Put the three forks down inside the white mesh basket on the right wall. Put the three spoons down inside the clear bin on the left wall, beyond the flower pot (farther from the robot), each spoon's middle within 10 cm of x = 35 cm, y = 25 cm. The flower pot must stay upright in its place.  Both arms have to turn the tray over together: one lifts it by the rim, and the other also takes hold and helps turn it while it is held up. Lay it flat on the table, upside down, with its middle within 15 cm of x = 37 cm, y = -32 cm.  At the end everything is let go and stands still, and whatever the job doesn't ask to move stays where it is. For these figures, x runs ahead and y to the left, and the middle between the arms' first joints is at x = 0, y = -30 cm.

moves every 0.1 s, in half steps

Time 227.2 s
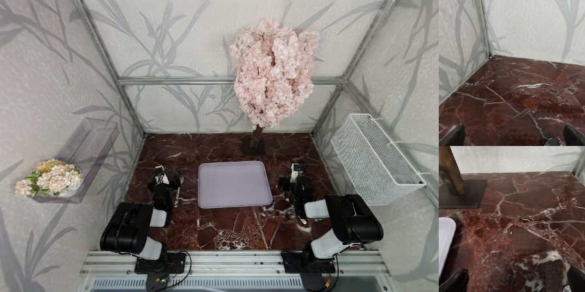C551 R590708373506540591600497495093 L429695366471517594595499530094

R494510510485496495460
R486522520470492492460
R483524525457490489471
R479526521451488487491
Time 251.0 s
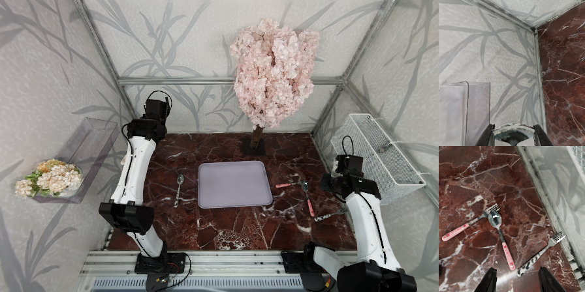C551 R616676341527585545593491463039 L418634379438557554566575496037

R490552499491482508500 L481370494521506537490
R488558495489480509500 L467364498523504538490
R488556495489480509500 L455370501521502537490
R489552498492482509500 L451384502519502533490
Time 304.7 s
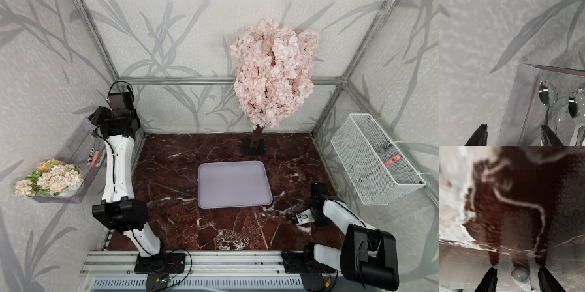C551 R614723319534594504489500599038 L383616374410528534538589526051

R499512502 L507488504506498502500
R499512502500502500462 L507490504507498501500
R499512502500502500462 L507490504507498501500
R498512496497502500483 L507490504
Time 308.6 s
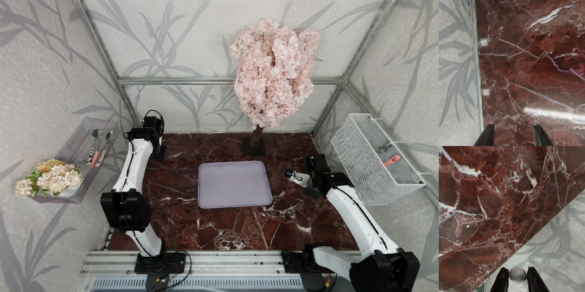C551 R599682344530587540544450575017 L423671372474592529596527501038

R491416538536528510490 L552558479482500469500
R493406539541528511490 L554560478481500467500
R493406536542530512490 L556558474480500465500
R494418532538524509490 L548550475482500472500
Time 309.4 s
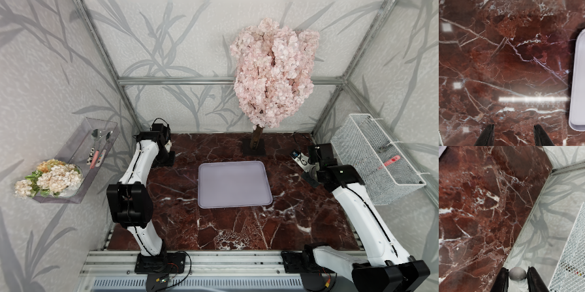C551 R597662351532576556564438546017 L436684369498599517600502500038

R501394527545528512490 L551542481482500472500
R500404524541524511490 L545536481484502476500
R503396524545524512490 L547540479482502474500
R506392521545526515490 L548540478484502473500
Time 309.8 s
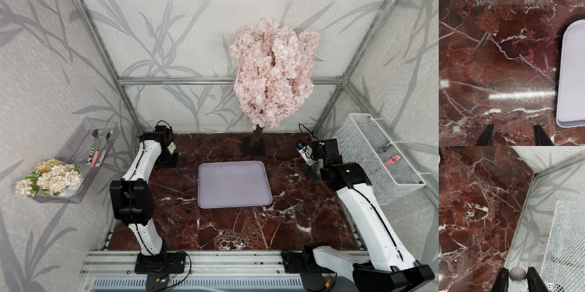C551 R597652353535569564571436531017 L441689369507599512600493500038

R504402520542522512490 L541534480485502477500
R506392518546524514490 L542534478484502476500
R508390515548526515490 L544534480484502476500
R507398514544524514490 L540532479484502479500
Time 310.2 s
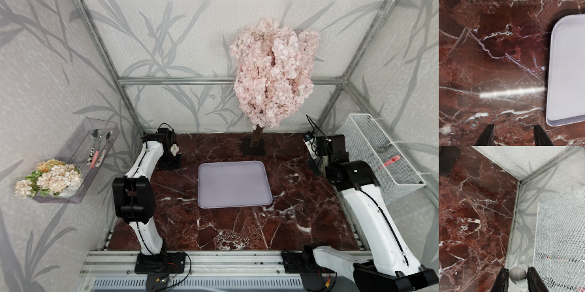C551 R597641354537561570577437514017 L446693368516598509599484501038

R512388510546526514490 L541534477484502479500
R515386507548526515490 L541532477484502479500
R513402506542524512490 L535526477486500480500
R516394500545524515490 L535528477484502479500
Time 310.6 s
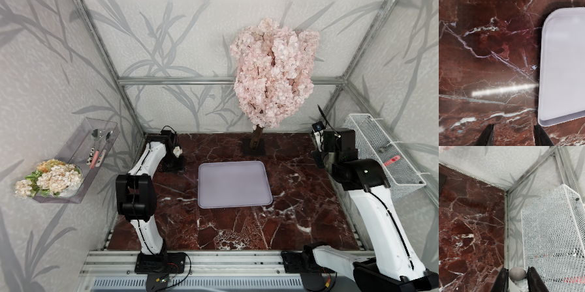C551 R599629354541552575580440497017 L450696368523597505597477501038

R520390499548526518490 L536530476484502479500
R517400499545524515490 L532526478484502481500
R522396493547526516490 L534526476484502481500
R525390490549528516490 L535526477484502479500
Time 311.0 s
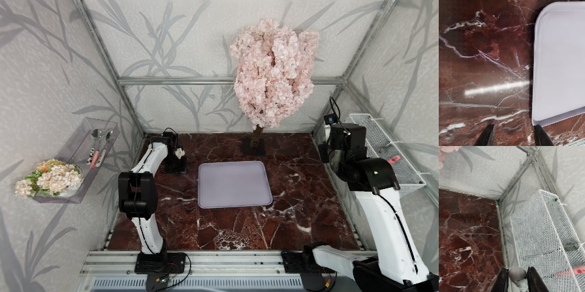C551 R601619354546544577582447481017 L454699367529596502596471502038

R522400493545524515490 L531522476487502481500
R529396485548528515490 L532524475484502481500
R531394482549530516490 L533524473484502481500
R527406484545526515490 L528520477486500483500
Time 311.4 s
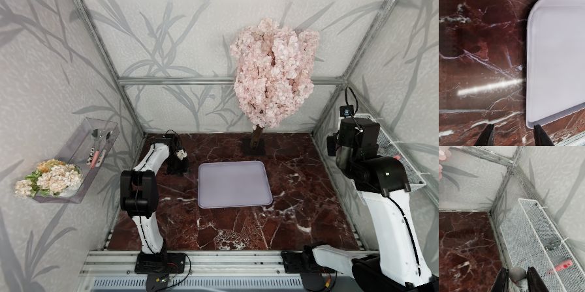C551 R605608352552535578582455465017 L457702367534594499594466502038

R532402478548528515490 L529522475484500481500
R540400471551532517490 L531522474484500481500
R534410476545526515490 L526518475486502483500
R539406470548530515490 L528520474486502483500
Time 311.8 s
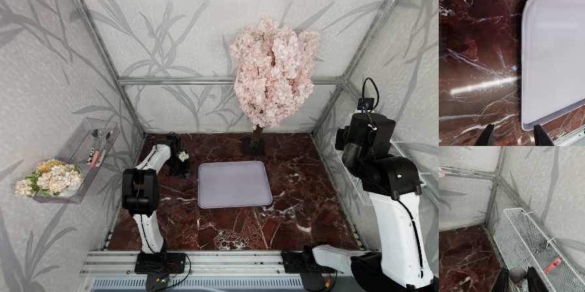C551 R608600349559527577580465451017 L459704366539592497592461503038

R546404465549534516490 L529518475484502481500
R553396456555540519490 L531520474484502481500
R558396447558544518490 L532522472483502480500
R562404440557546517490 L532522472484502481500
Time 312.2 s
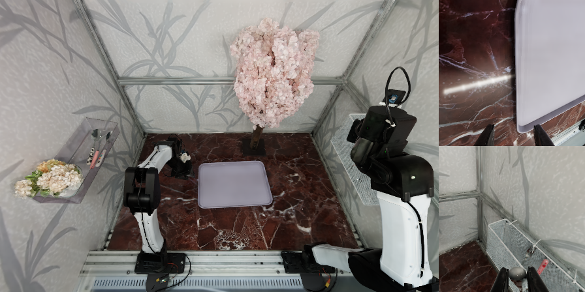C551 R615589344569517570572480434017 L462707366543590494590457504038

R562412437555548516490 L531520474484502481500
R567422434551550512490 L525514474485500484500
R571434429546550511490 L518508476488500487500
R578450425539552507490 L514504475488500490500
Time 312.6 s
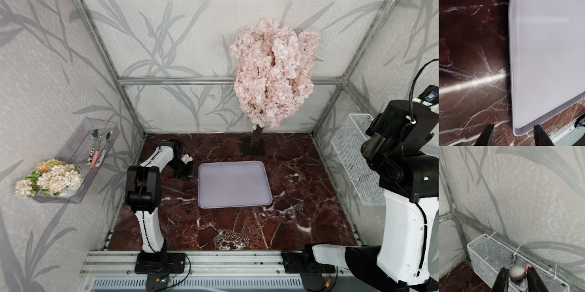C551 R625581336583511555555495417017 L464709365547588492588454505038

R579460423532550506490 L512504476489500491500
R558468442526538504490 L511502475489500491500
R552490452520530507490 L511504475489500491500
R552514461515526510490 L508502478491502492500
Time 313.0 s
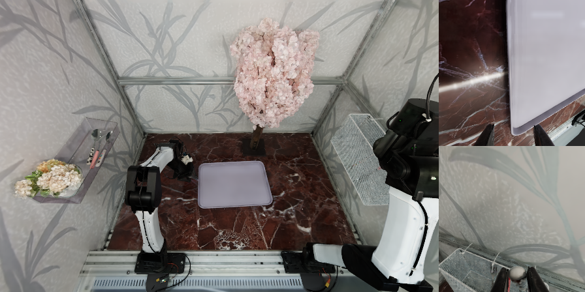C551 R635581328592510537537500407017 L465709364549587490587452506038

R549544474510520519490 L505498485493502496500
R538562490507510522490 L503498490
R523556501510502522490 L501500493
R519560506510498522490
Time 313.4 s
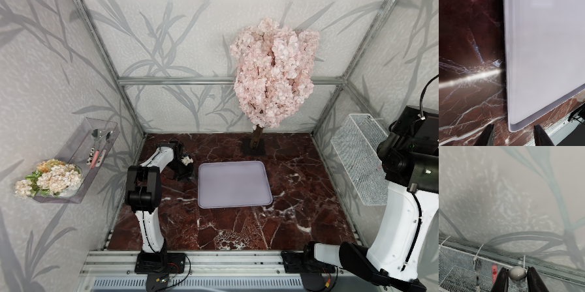C551 R643593326593523528529499404017 L466709362550586488587451508038

R516558506513498525490
R515560507513498525490
R516558512513496525490
R517562514510496525490 L499498504
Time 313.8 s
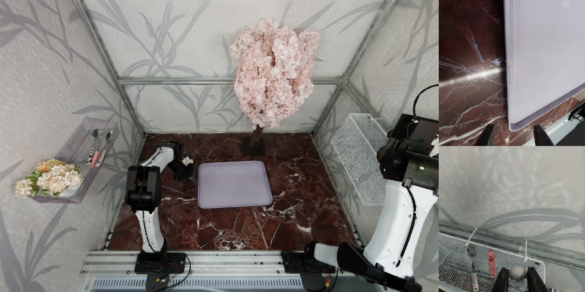C551 R647607327589537526528499404017 L466709362550586487587451508038

R515554513512496523490 L499498504
R514550515511496520490 L499498504
R514544515514496517490 L499498504
R511532515515498513490
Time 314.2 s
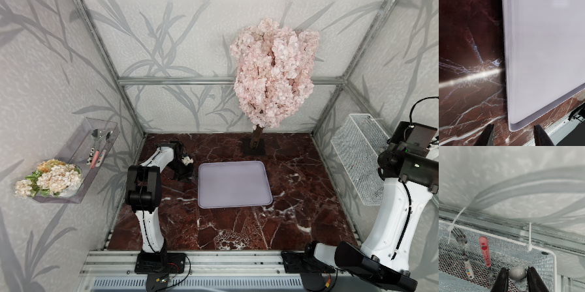C551 R649621328582551524529499404017 L466709362550586487587450507038

R511516515516498509490
R510504513517500504490
R512498513516500503490
R510492513517500502490
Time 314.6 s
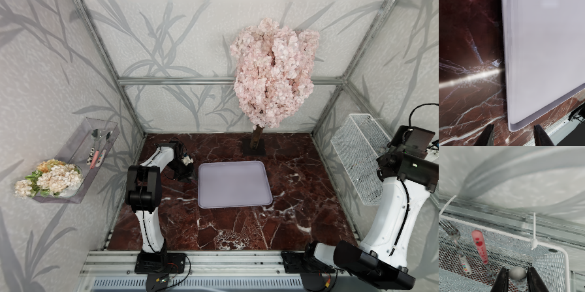C551 R651626328579557524529500404017 L466709362550586488587450507038

R507490514516500500490
R507494516516500500490
R507498516514498502490
R508498515514500502490
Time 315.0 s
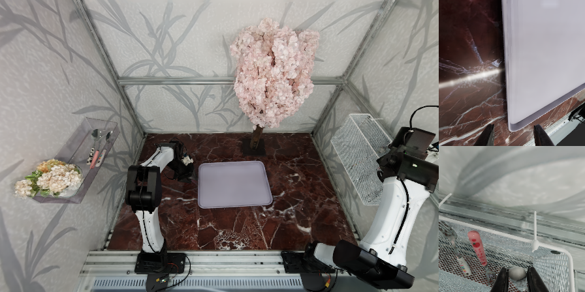C551 R652629328578558524528501404016 L466709362550586487587450507038

R505498515511498502490
R504496517511498502490
R503492515513498500490
R503490515513498500490
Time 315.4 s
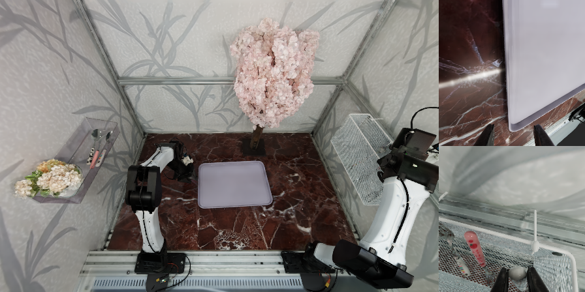C551 R652630328577559524528502404016 L466709362550586488587451507038

R500490516511498499490
R501488514511498499490
R501490514511498499516
R501490514511498499516
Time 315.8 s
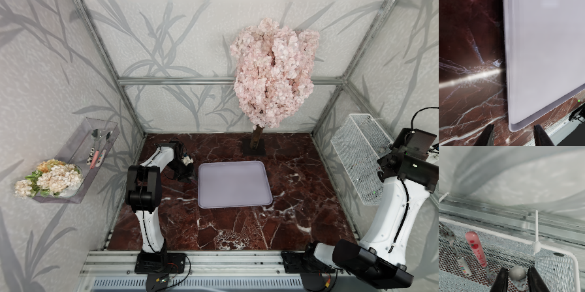C551 R652629329576559526529504404024 L466709362550586488587451507038

R500490513510498498514
R502494501
R503494500
R503494497
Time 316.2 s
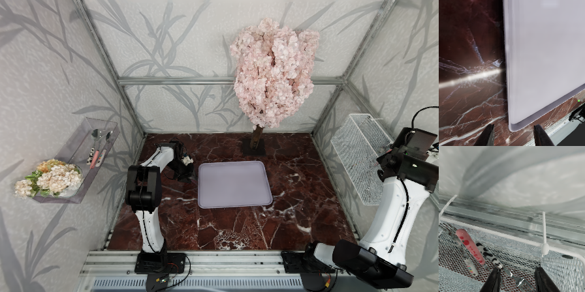C551 R652629331576559528530507405031 L466709362550586488587451507038

R501494498
R503494497
R503494497
R503494497
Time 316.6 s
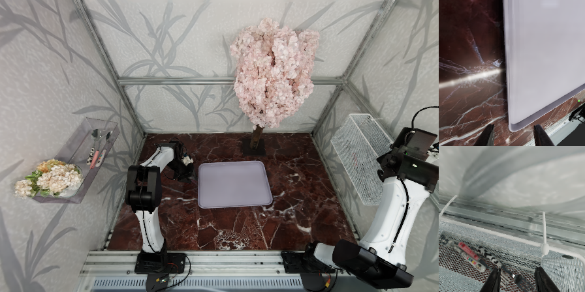C551 R652629331576559528530507405031 L466709362550586488587451507038

R503494497
R503494497
R503494497
R501496498
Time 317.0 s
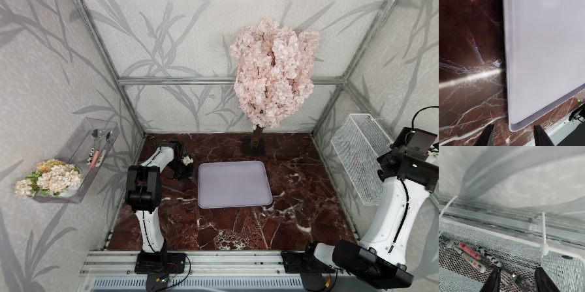C551 R652629331576558528529507405031 L466709362550586488587451507038

R501496498
hold
hold
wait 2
R485476495501500496500 L509520502
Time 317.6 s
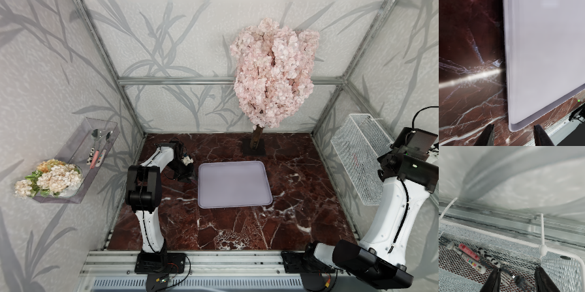C551 R653629330577558528529507405031 L466709362550586488587451507038

R474454491503500490500 L520542504501498498500
R469452487503500490500 L525554505
R469460484504502493500 L526560501
R473478482 L523552504
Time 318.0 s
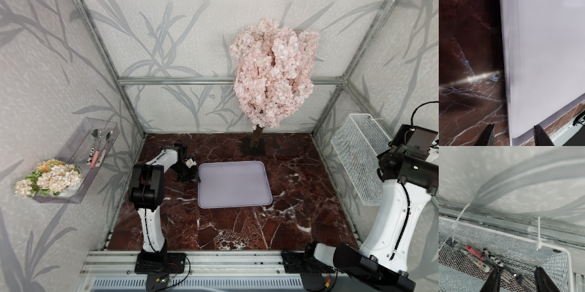C551 R649622329580553529530508405031 L469716363549586487587451506038

R476488485 L520544504
R478492486 L513528503
R478490486 L507518501
R478490486500502500500 L503510497
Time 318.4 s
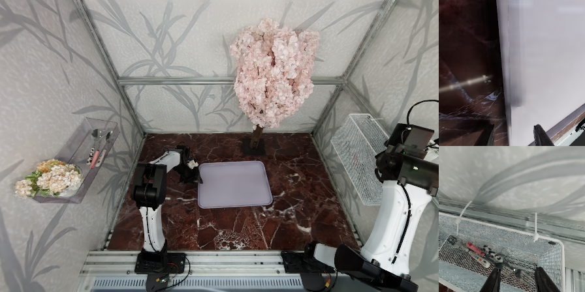C551 R646620328580552529530507405031 L471720364549586489587451506038

R478488486 L502508494
R479492487 L501512493496496499478
R479490487 L502518491496496499478
R485492490 L501518493496498499479
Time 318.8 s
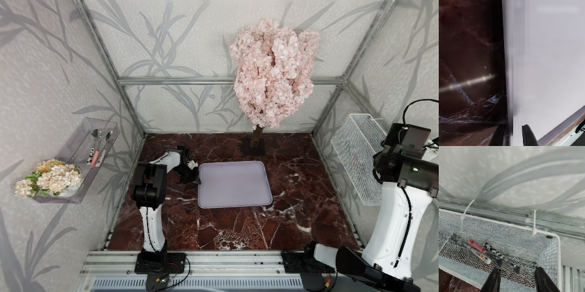C551 R643619327580552529530508405031 L471721364550586489587451507014

R491496489 L501520493498498499490
R495500493 L501514496498498499489
R495500496 L502510494498498499495
R495500496 L500508494
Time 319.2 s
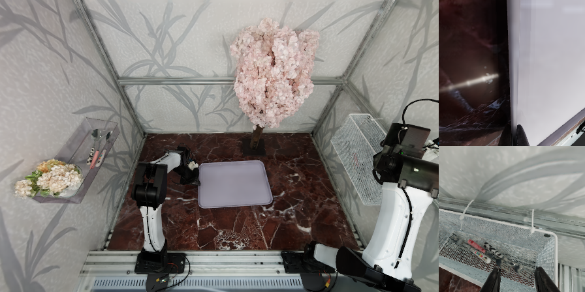C551 R643619327581552528529507405031 L471722364550586489587450507004

R495500496 L500508494
R497498497 L500508494
L500508494
L500508494
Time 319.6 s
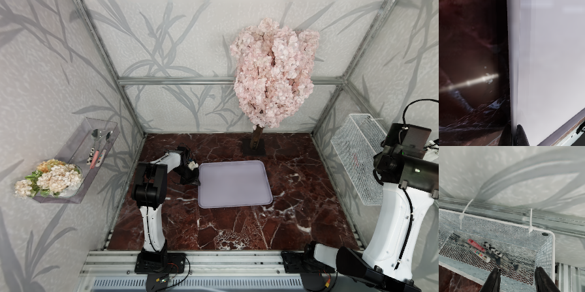C551 R642618326580552528529508405031 L471722364550586489587450507004

L500488494
R500504503 L500474494
R500502503 L500464494
R500502503 L500462494
L500454494
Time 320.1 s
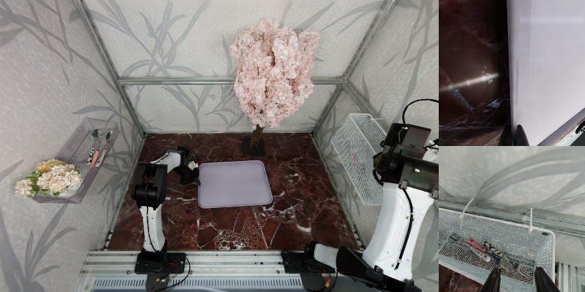C551 R642618326580552528529508405031 L471722364550586489587451507004

L498448496
L500444497
L500442497
L501440498
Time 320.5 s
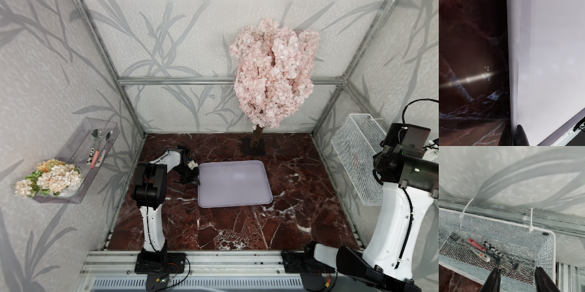C551 R642619326580552528529507405031 L471720363549586487587452509004

L501438498
L503436500
L504440501505500497497
L506444502507500495497
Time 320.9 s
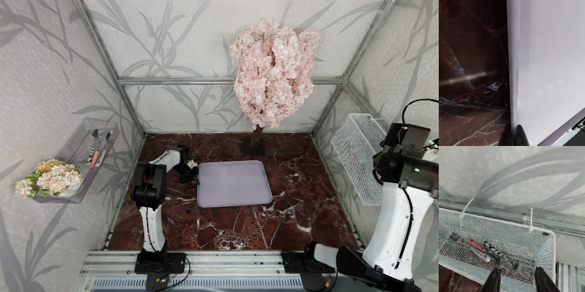C551 R642619326580552528529507405031 L470718363548587486588453510004

L506448502507500495497
L507450504508500494497
L506450505508502494497
L507452504508502494497
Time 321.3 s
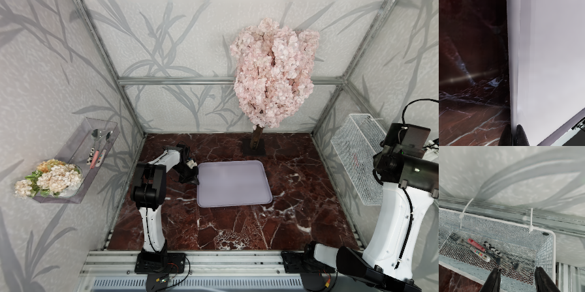C551 R642619326580552528529507405031 L470717362547587486588454510004

L508456507507502492497
L509466508507502492497
L510480506505502491497
L509494502502502491497
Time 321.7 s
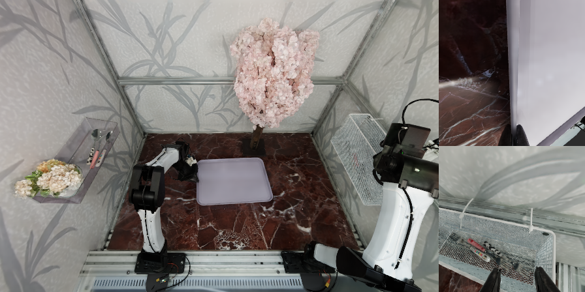C551 R642619326580552528529507405031 L470712363547587488588453509004

L508498499501502493497
L507500501501500493497
L506500500
hold
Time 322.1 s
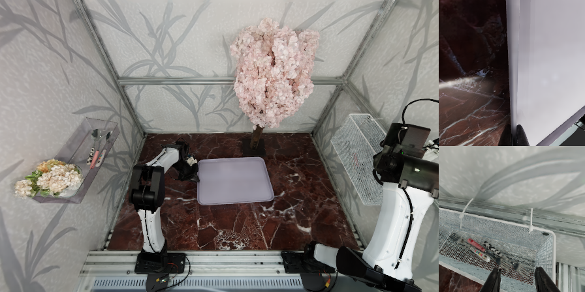C551 R642619326580552528529507405031 L471711363550586488587451508004

hold
L499504502
L499504502
hold
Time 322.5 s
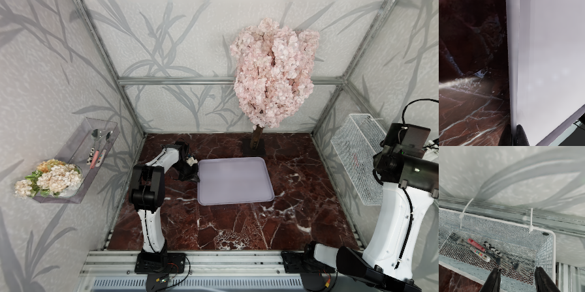C551 R642619326580552528529507405031 L471712363550586488586450508004

hold
hold
hold
hold
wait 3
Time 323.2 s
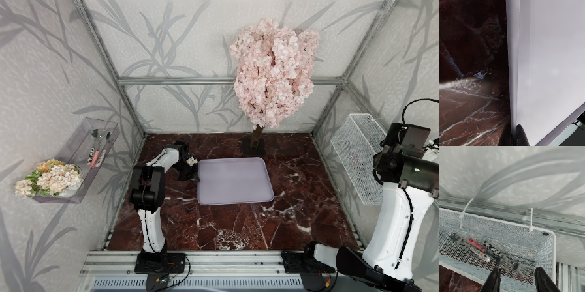C551 R642619326580552528529507405031 L471712363550586489586450508004

R476500506505484504525 L490492499504504501497
R454498511508470509525 L483482498508508499497
R435502518511456515513 L477474496514512499497
R425506520511448518500 L470468495515512497497
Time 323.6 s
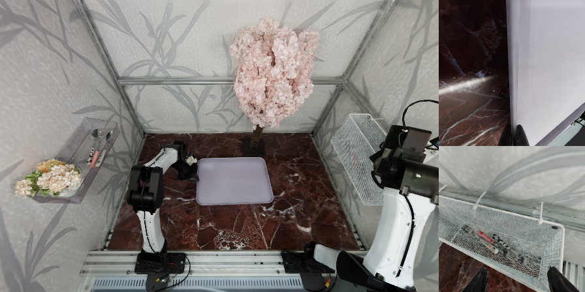C551 R637618327575554539539513409056 L470709364551586491586449502004

R421520530509444521500 L460460492520516496497
R419530542505442522500 L457452489524520497497
R419540554503440524500 L453446484527524497497
R419544560502440525500 L458442482528526495497
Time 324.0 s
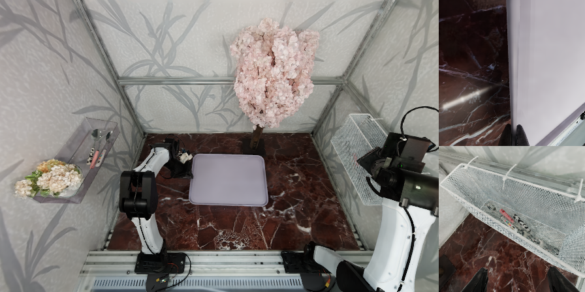C551 R626623331557560556558519421056 L463701364551586500585449487004

R418550559503442527500 L461444477526526494497
R416548557505444528500 L467448474526526494497
R434530543506456521500 L478466476515520495497
R435528542506456521500 L493484481507514495497
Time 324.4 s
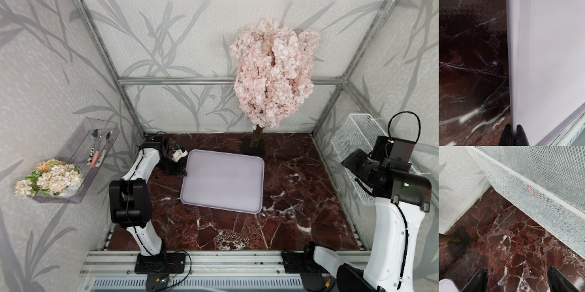C551 R617632338535568565570527434056 L457693362553585508582451470004

R434532543507456522500 L500498487498508496497
R443532536504462520500 L503504490494504495497
R436536535505460522500 L502504491493500496497
R430534535506456524500 L502504491491498495497
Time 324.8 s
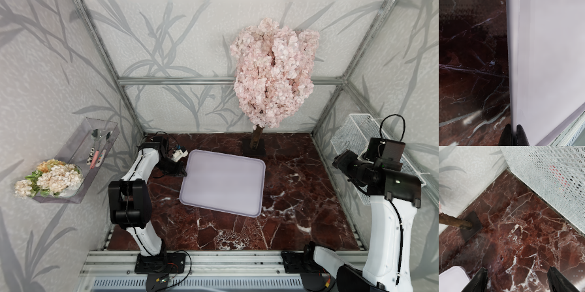C551 R610639343518571568576533444056 L457693361554584507581451466004

R440532530506462521500 L501504493493498496497
R436534529506460524500 L501506496494498498497
R430536529509458526500 L500506497
R438528523507462522500 L500506500
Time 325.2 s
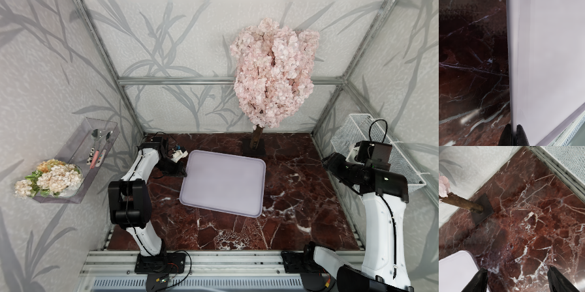C551 R603648346499574567579542455056 L458692361555584506580450467004

R432532521509460523500 L500506500
R426530521511456528500 L500506500
R436528516509462523500 L499506502
R433528514511460528500 L499504502
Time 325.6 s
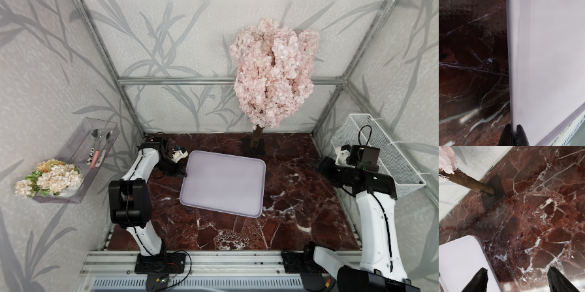C551 R595656348481573565579551466056 L458693361555584505580449468004

R427530514512456529500
R438524510512464523500
R433526508512460526500
R428526510515456529500
